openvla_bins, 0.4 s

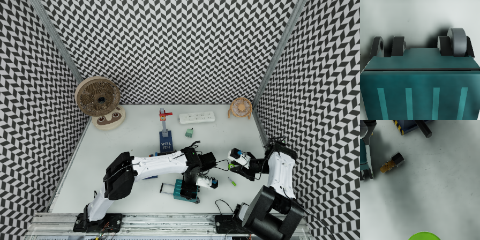R 238 209 746, -63 23 74, 38 -74 55, 29. L 49 311 771, 4 72 69, -20 69 -70, 92. Camera 871, -1 -64 -77

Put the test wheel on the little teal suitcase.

128 128 128 128 128 129 44 128 128 128 128 128 128 255
